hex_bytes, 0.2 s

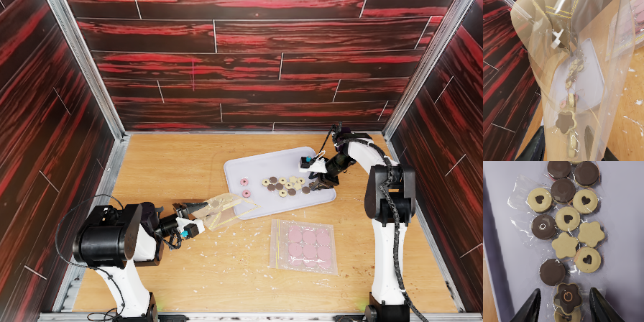R 261 862 590, -49 87 0, 4 2 100, 46. L -112 792 435, 88 10 47, 24 76 -61, 36. Camera 899, 0 78 63, 100 0 0

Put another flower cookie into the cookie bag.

7DD7FC8328008008007B0800800800800800800A41
